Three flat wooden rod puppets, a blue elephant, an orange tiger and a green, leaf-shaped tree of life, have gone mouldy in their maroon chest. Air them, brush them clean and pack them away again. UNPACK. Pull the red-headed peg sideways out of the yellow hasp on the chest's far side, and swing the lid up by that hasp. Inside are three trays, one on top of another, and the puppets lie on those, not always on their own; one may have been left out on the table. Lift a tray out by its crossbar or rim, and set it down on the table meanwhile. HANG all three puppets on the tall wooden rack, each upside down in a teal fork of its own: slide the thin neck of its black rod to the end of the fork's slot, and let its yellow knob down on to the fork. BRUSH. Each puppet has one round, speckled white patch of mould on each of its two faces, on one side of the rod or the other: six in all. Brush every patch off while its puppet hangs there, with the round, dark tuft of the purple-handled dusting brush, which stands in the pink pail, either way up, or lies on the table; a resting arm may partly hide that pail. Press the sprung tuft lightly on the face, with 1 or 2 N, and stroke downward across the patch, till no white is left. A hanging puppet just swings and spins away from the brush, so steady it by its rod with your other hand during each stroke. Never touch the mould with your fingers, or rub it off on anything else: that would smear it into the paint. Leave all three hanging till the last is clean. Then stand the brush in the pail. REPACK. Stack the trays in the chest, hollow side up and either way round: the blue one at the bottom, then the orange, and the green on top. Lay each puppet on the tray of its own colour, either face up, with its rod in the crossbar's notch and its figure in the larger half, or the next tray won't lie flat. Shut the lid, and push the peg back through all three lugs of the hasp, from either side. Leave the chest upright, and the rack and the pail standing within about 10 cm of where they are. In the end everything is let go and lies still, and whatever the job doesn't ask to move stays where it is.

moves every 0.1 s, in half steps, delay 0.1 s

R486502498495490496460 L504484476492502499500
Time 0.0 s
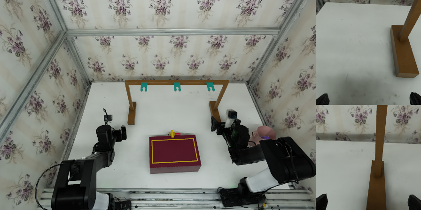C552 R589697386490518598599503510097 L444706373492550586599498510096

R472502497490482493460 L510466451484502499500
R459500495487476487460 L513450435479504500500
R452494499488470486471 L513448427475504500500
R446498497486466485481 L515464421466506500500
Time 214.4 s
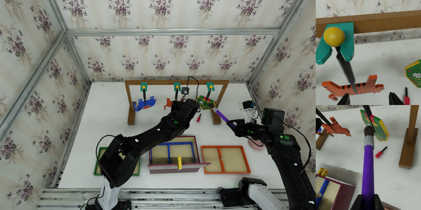C552 R587672361454558567589531533015 L534672392512538592599501487046

R526468490519446475490 L573466494526552485500
R523464493520444477490 L573466494526554485500
R521464500519444479490 L576472493528554486500
R521464507521444481490 L571482496527552488500
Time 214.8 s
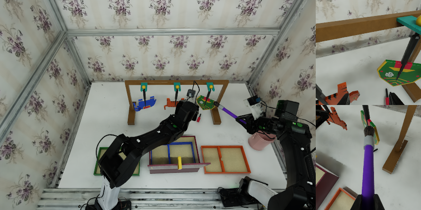C552 R597667365452560563584511554015 L546670390536529589593497463046

R522466516522446484490 L566498498525550489500
R525470521521448486490 L562508497523550493500
R528472530523450486490 L540502498517536493500
R529472535523450486490 L522494497512524495500
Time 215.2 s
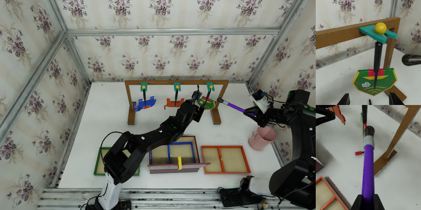C552 R606663372447561559569491571015 L556671390557518580581498442046

R511480518514462494490 L507488498510512495500
R509484518512466495490 L499488502508506496500
R505488516509470499490 L494496504
R514486523507472498490 L494502504
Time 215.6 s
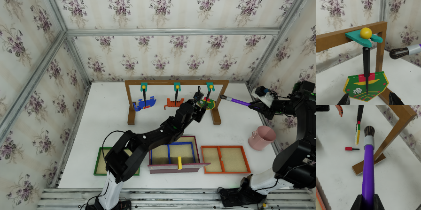C552 R612661380444562556553474581014 L559669389564514576577499436046

R503492509503480505490 L492504504
R499494504500484506490 L495504503
R496494501498486508490 L497504501
R500492506498488508490
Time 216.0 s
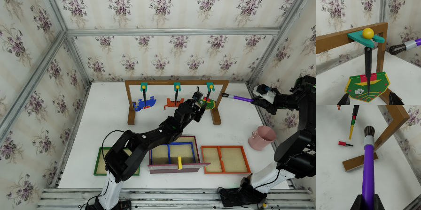C552 R616660385443562554542465584015 L558669390564513576577499436046

R501498504495490509490
R496500499493490510490
R495500496493492510490
R496498494493492510490
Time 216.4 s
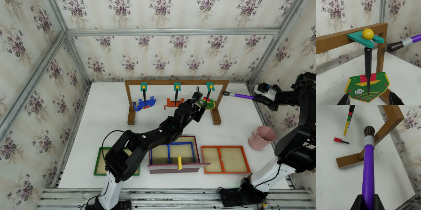C552 R619659389443562553535460585015 L558669390564513576576499436046

R497500495491494510490
R497500495490496511490
R493502489489498513490
R490504484487498515490
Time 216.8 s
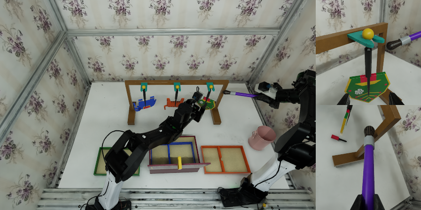C552 R620659391443563553531457585015 L558669390564513576576499436046

R489504482487500515490
R488502484487500515490
R488502484487502515490
R488502484487502515490
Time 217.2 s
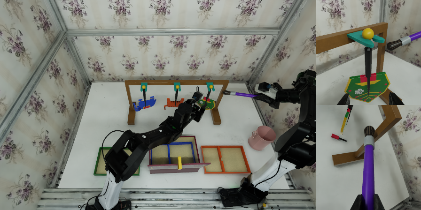C552 R620659391443563553530457585015 L558669390564513576576499436046

R488502484487502515490
R489500488489500513490
R490498491493500510490
R491496495498500508490
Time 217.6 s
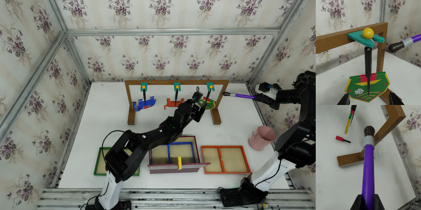C552 R620660390441563550532462587015 L558670390564513576576499436046

R493496496
R496498499
hold
hold
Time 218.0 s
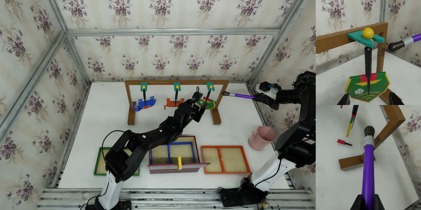C552 R619659390439562549533464587015 L558670390564513576576499436046

hold
hold
hold
hold
R502496501
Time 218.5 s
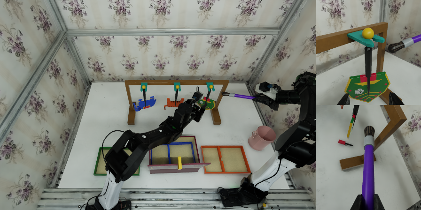C552 R619660389438562549533465587015 L558670390564513576576499436046

R500496500
R500496500 L519502521492500506500
R500496500 L534504538488500511500
L543498550486500512500
L528494532489500509500
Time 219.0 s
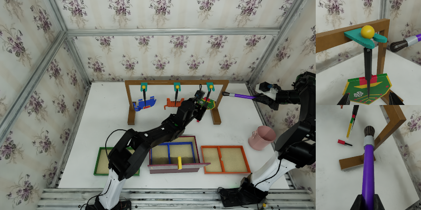C552 R619660389439562549533464587015 L561671393563517575577499436046

L520498523489500507500
L519502521492500506500
L524498524495502503500
L519494521
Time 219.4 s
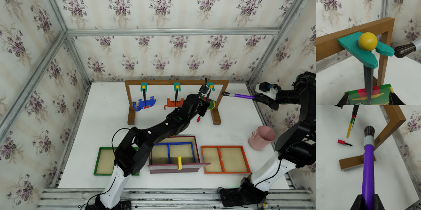C552 R619660389439562549533464587015 L565671398562523575577500436046

L516490516
L515484513
L517478514
L517480514
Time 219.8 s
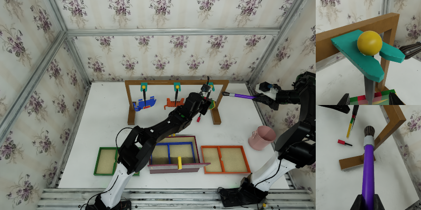C552 R619660389439562549533464587015 L567673401562525574577500436046

L517480514
L513482511
L509482505
L506480502
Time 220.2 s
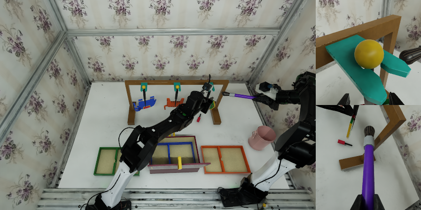C552 R619660389439562549533464587015 L569673403562525574577500436046

L506478502
L506478502
L506476502
L504480501
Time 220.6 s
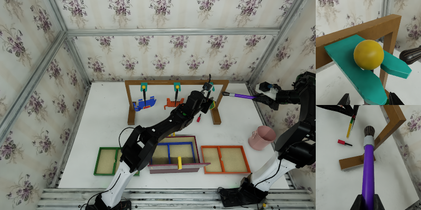C552 R619660389439562549533464587015 L569673403562525574577500436046

L502488501
L503496499
hold
hold
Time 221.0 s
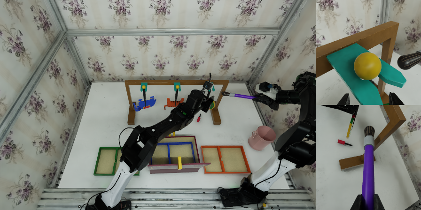C552 R619660389439562549533464587015 L569671403563524574576499435046

L500498500500500500460
L500500500500500500460
L500500500500500500476
L503500499500500500489
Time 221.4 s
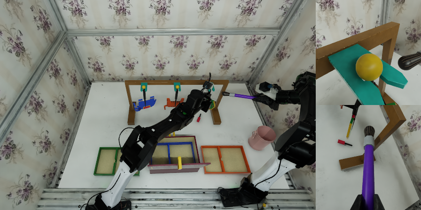C552 R619660389439562549533464587015 L569671403563524574576499436012

L503500499500500500489
L503500499500500500489
L503500499500514500490
L503500497500528500490
L503500497500540500490
L504500495499546502490
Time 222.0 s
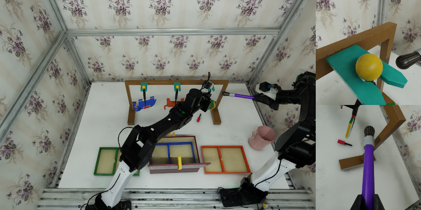C552 R619659389439562549533464587015 L569671403568524570572498431012

L504500495502548501490
L504502495502548501490
L502504494502536501490
L502504494501522503490
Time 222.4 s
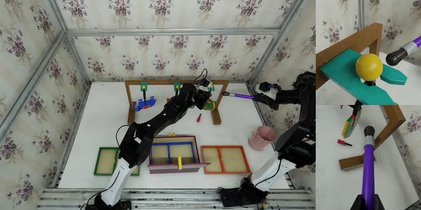C552 R619659390439562549533464587015 L570670403582523552554497416012

L500504494501510503490
L499504496
L499504497
L499504497
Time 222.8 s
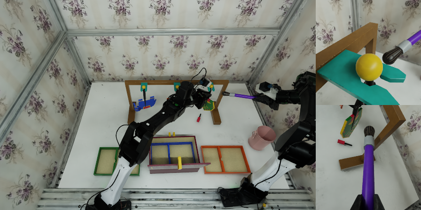C552 R619659389439562549533464587015 L570670403585523548550496413012

L499504497
hold
hold
hold
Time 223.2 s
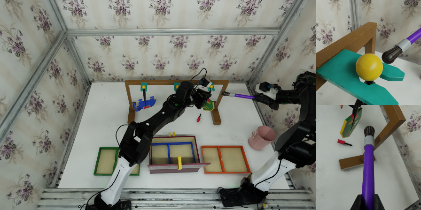C552 R619659389439562549533464587015 L570670403585524547549497413012

R477516505494498498490
R452534512491496495490
R457534509491496495490
R446546512487494496490
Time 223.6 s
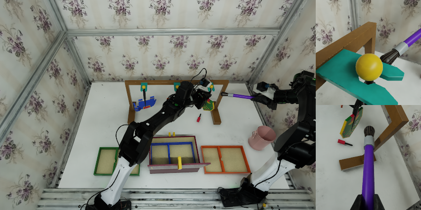C552 R615661390439564548532464588015 L570670403585523547549498413012

R453548514487496494490
R461546510489498496490
R459542510489498496490
R467536510491500495490
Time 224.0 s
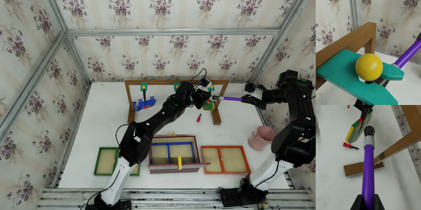C552 R607666392439567542528469591015 L570670403585523547549498413012

R468534509493498496490
R473530506495498496490
R477526505
R480522504
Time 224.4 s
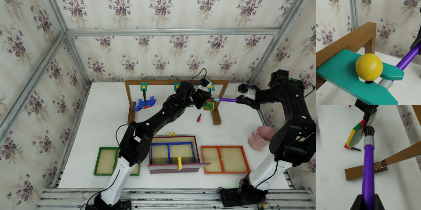C552 R603670393440570540526470592015 L570670403585523547549498413012

R478520503
R483516501
R481518500
R480518498
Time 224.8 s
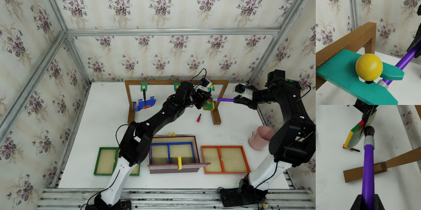C552 R601671395441570540526469591015 L570670403585523547549498413012

R477520499
R478518497
R482518496
R485516493495498503490
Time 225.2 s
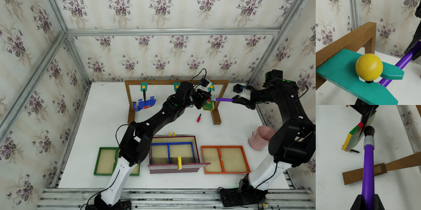C552 R599672395442570541527469591015 L570671403585523547549498413012

R487514494495498503490
R488514492495498503490
R488514492495498503490
R488512492
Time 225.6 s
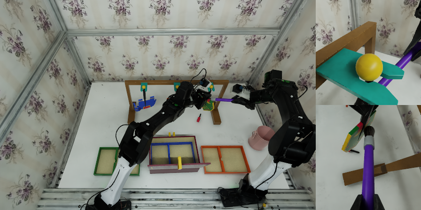C552 R599672395442570541527470591015 L570671403585523547549498413012

R490508493
R491504495
R494502494
R494502494
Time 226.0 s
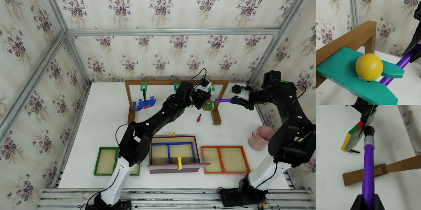C552 R599673395442570541527470591015 L569671402585524547549497413012

R494502494
R494502494
R496502494
R495502496
R495502496
R495502496
R495502496
R495502496
R495502496
R495502496
R495502496
R495502496
R497502495
R497502495
R497502497
R499508497
R503514499
R503522499
R504530499
R506538502
R508540502
R518532502
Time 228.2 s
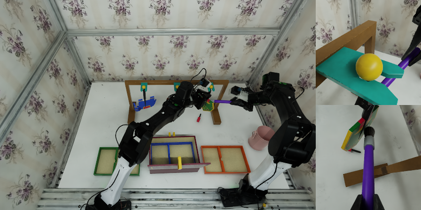C552 R598676395442571540527470592014 L569671402585524547549497413012

R528524498
R543498491501500503490
R555478486
R564452485505504504490
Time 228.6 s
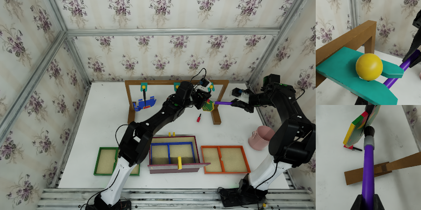C552 R601677394441570539526471592014 L569671402585524547549496413012

R567432488511504506490
R576426493517508506490
R586424494522510505490
R601430495522512503490
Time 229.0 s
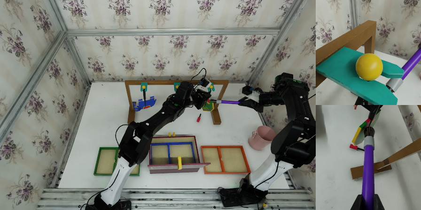C552 R606668389437567539528473592014 L569671402585524547549497413012

R608434497525512502490
R585458504520510498490
R560482509514508496490
R542498514511506493490
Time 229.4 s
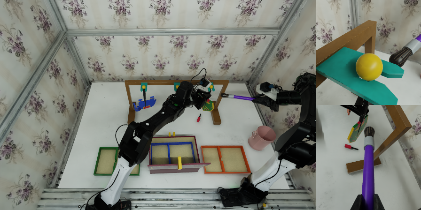C552 R616658386435561546533469589015 L569671402585524547549497413012

R540500519511506491490
R543502524512508489490
R545502525512508489490
R538502525512506489490
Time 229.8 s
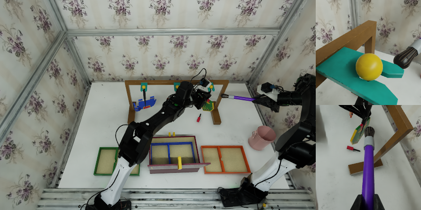C552 R616658385434560545533469589015 L569671402585524547549497413012

R534500519510506489490
R525500514507504490490
R514500509504502493490
R509502505502502494490
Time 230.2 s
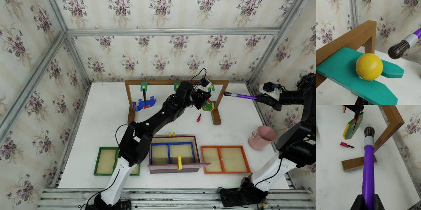C552 R620657387436560549534464587015 L569671402585524547549497413012

R506504500
R503504499
R501504496
R499502497
